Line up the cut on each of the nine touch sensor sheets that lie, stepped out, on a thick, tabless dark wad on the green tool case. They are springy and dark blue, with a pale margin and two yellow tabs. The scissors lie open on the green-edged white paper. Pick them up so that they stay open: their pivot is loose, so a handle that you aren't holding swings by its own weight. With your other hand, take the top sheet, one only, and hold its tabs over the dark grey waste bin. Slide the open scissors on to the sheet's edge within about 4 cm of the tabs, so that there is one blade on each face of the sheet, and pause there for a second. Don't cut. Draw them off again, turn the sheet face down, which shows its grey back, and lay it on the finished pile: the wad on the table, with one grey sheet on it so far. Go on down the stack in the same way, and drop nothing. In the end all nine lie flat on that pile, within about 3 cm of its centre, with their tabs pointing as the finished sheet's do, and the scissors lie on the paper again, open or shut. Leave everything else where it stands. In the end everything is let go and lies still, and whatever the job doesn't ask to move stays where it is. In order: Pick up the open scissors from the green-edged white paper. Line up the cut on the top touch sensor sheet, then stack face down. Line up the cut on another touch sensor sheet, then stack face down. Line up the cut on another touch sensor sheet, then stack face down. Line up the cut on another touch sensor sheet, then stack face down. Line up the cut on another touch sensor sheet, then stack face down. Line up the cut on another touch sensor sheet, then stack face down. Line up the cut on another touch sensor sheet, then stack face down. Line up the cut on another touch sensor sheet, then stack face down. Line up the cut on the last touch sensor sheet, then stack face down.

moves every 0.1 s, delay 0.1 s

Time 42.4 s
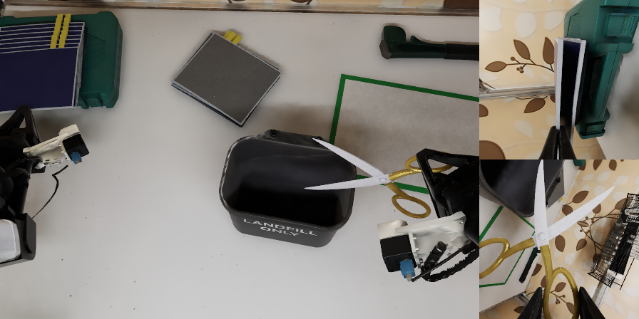C566 R548652313465551579464415539035 L402700363496516599500599484002

L502493502494501499500
L511478499494505499500
L520464495494510498499
L540449484498519499499
L556445475500526499499
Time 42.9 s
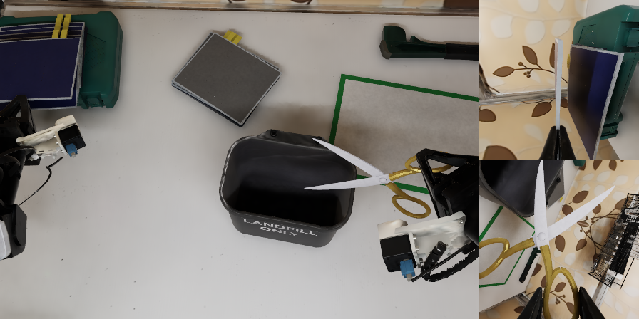C566 R548652313465551579464415539035 L406687362502517598500598483002

L569459463500533499499
L574472456500537499499
L576486450500539499499
L577497445500540499499
L575504445500539499499
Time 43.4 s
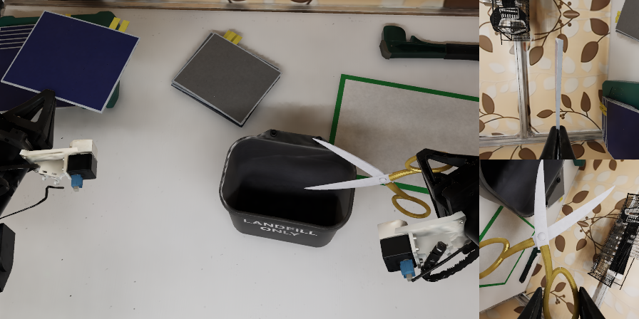C566 R548652313465551579464415539035 L430663347542506591497600495002

L572505446501537498499
L570506452500532498499
L569506456500527498499
R498498505501504500490 L563505466500519498499
R496496510502508500490 L554506475499512498499
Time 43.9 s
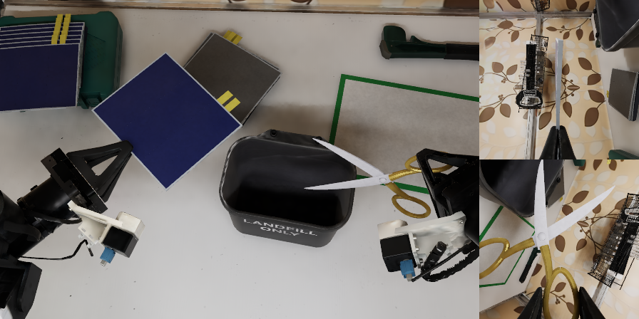C566 R548652313466551579464415540035 L460662325579501562498600501002

R480495514504508500490 L537507486498505499499
R467494517504508501490 L523507494498501500499
R459496517504506500490 L508508502498497500499
R460497516503505500490 L501508506498496501499
R471494512503504500490 L498508507498496501499
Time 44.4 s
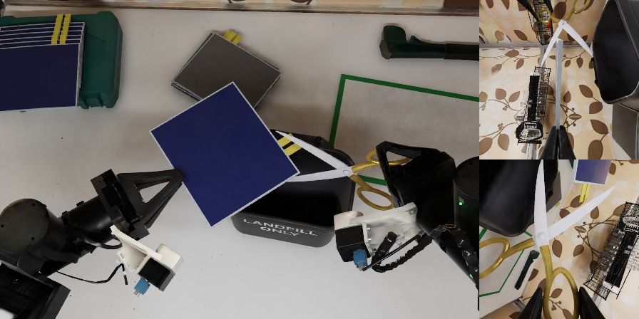C566 R535654317467552579462416540035 L475661316586499551500600502002

R480490508504502501490 L498509506498497501499
R491484505505502502490 L499509505498498501499
R495484503505501502490 L499509504
R497486503504501502490 L499507503
R498487502503501502490 L499504502
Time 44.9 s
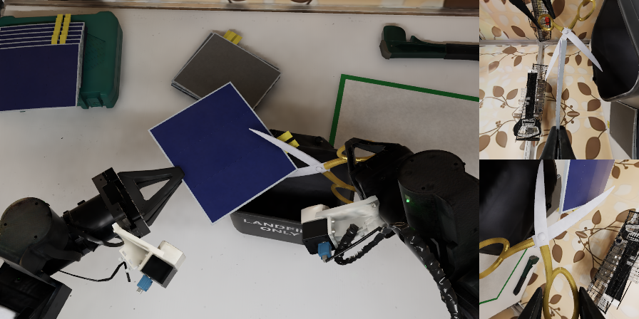C566 R529656319469553579461417541035 L475663317585501553499600500002

R497487502503500502490 L499502501
R497487502503500502490
R497489501503500502490
R498493501
R499497500
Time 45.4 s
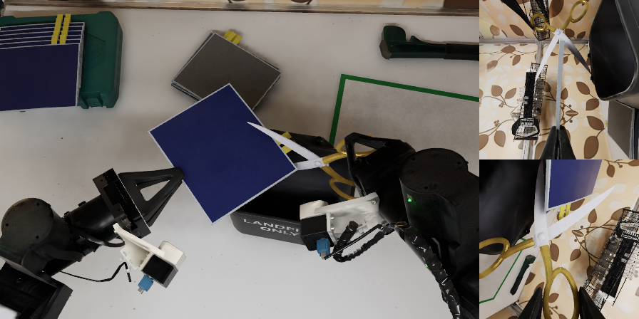C566 R528653320468551580463416539035 L475664318585501553499600500002

R501499500
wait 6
R508503491498496499490
R516507483496491499490
R536507476495491500490
R550511471494491499490
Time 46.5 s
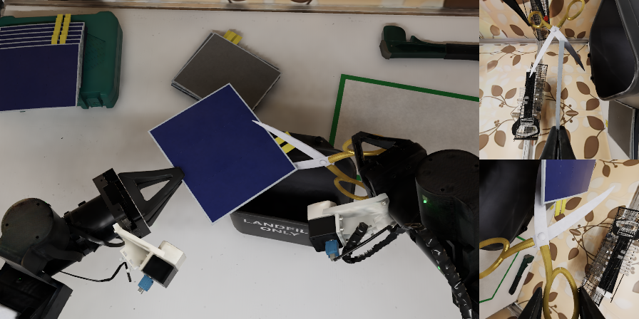C566 R532650319466548581465414537035 L475664318585501553499600500002

R546514477494495498490 L498498506490498492499
R534517484494497498490 L495497511480496484499
R511520490493495498490 L490497524464492470499
R499521493492494498490 L485495535452489460499
R494520493493494498490 L484495544445486451499
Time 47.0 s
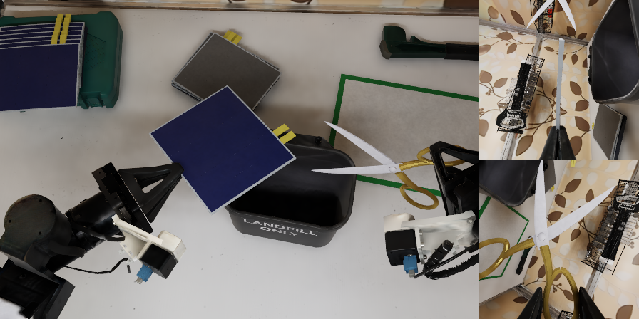C566 R551647313470546584468412536035 L474666321583502556513597478002

R494519494493494499490 L485491548444485446499
R495518495494495499490 L489490549445485442499
R495518496494496499490 L490492550446485440499
R497515497495497498490 L493496550448485438499
R498509498496498499490 L495499549449485437499
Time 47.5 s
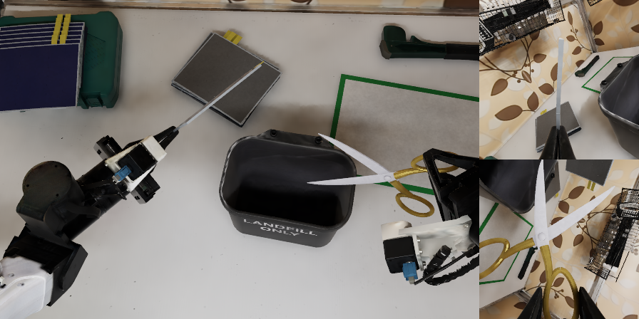C566 R549650312467550580466414539035 L471672340570507571567527431002

R499505499 L498502549451485436499
R499502500 L502504549452485435499
L506508549454485433499
L509511548456485433499
L512516547459486433499
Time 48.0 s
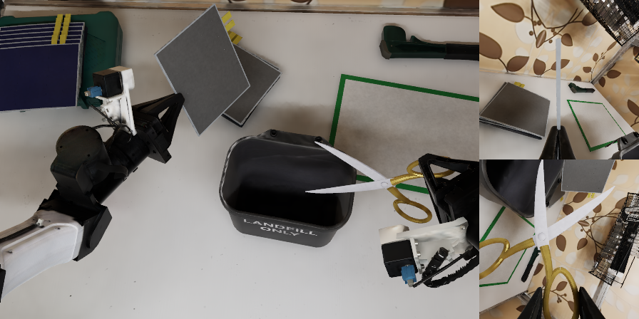C566 R549652312466551579465415540035 L473681358560512579565435461002

L513520547462486434499
L512527543469487442499
L512533538475489451499
L510534527485492467499
L508533519493495479499
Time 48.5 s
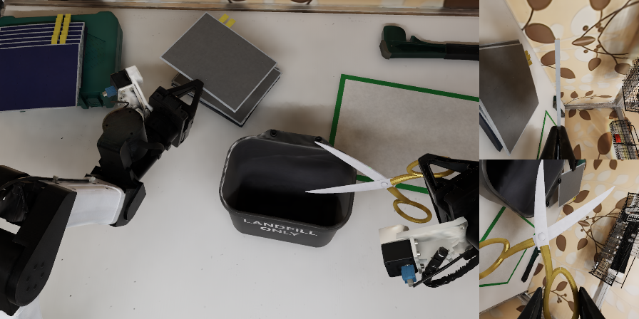C566 R549652312466552579465415540035 L477700373554517583517402509002

L506524511498498489499
L504518508500499495499
L504508506502500497499
L504504506502500498499
L504502505
